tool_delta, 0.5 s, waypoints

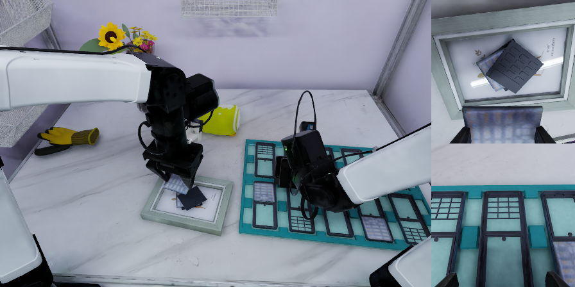R 193 511 456, 11 60 79, 99 0 -14, 69. L -91 454 376, 1 100 -1, 94 -1 -35, 51. Camera 558, -2 68 73, 100 2 0

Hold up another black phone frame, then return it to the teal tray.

R486500510500499500501 L500500500500500500497
